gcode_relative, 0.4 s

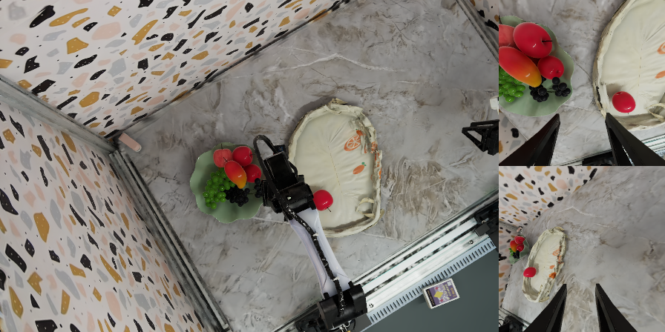R 261 -260 172, 69 34 -64, -4 -86 -50, 38. L 379 255 155, 16 -7 -98, -38 -92 0, 62. Camera 335 385 1430, 11 -7 -99, -50 -86 0

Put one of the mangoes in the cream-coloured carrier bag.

T1 G91 G1 X0.0 Y0.0 Z0.0 A0.0 B0.0 C0.0 S38.1
T2 G91 G1 X38.5 Y38.8 Z-1.3 A-2.1 B-0.5 C9.5 S57.6
